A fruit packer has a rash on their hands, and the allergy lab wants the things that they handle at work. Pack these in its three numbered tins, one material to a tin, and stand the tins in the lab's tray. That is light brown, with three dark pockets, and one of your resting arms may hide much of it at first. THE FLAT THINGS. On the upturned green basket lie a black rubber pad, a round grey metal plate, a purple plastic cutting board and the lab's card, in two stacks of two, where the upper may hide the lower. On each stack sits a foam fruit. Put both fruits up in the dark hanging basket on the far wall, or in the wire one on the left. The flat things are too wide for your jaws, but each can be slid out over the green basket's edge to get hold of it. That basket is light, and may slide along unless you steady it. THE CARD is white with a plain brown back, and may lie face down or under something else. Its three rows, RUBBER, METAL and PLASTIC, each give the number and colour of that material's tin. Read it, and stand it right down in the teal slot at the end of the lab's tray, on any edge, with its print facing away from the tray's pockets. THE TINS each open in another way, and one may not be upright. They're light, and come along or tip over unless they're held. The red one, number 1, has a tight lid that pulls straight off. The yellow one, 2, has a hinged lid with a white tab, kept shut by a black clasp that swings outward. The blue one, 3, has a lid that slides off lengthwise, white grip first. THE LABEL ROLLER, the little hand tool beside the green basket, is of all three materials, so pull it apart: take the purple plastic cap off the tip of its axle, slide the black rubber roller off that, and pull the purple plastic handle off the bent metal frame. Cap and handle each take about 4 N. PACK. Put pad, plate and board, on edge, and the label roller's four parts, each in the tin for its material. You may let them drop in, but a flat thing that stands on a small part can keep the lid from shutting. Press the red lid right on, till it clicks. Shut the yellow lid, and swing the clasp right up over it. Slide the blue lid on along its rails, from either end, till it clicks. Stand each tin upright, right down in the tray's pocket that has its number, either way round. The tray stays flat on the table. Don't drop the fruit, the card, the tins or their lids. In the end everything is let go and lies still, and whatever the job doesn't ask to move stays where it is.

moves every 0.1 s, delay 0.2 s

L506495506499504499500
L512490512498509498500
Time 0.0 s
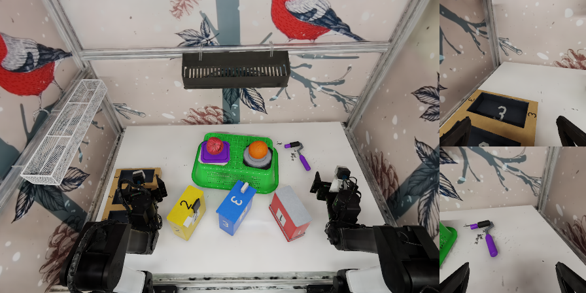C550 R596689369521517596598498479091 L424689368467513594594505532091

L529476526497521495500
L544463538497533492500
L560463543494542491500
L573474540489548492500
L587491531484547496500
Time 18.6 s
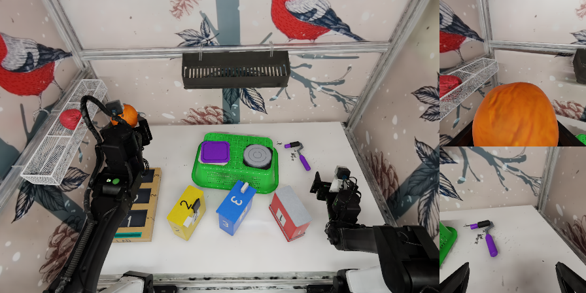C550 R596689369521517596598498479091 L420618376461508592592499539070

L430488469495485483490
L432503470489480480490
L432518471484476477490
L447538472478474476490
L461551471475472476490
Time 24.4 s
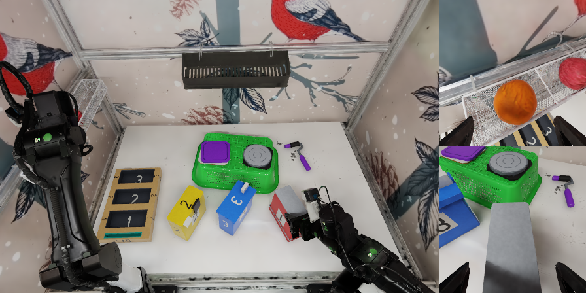C550 R558685334472558576594501534091 L382621351426557535542499591085

R499494500
R500497500
hold
hold
hold
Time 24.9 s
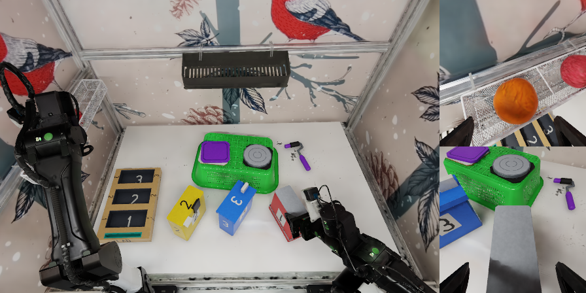C550 R558683334470558576593500536091 L382622351426558534542501591085

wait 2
L500498500
R499507502 L510493499501505503500
R499515504 L520489498502511505500
R499524506 L542486499506525510500
R499532506 L557480499511536514500
R498532506 L571481502516545518500
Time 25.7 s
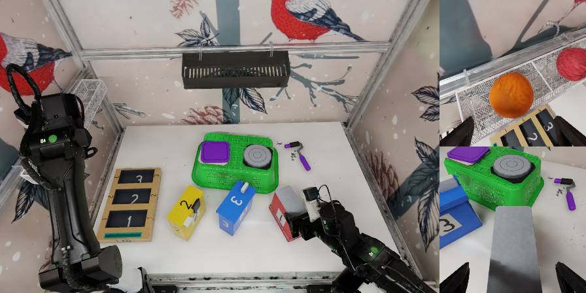C550 R558685334470558576593500536091 L387623351428556540550503586085

R497527506 L577479509520551519500
R497516506502500503500 L580486515521553520500
R498508504503500503500 L583488519522554520500
R499503503503500502500 L586492518524555521500
R499504501 L589491514527555521500
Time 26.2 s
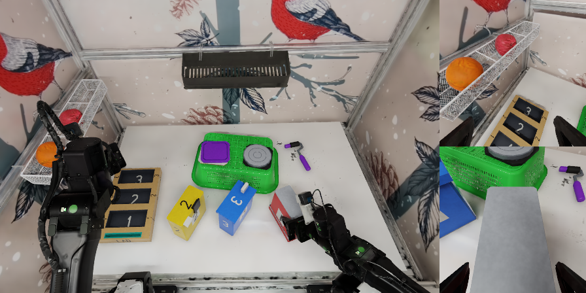C550 R558694336471559575593500536091 L414625348454537581588504548085

R501506500501500501460 L591492508530556520500
R501508499500500500460 L594490503532556519500
R501506499500500500460 L595490498535556519500
R501506499499500500460 L597493495536557519500
R501505499499500500460 L595495489539556519505
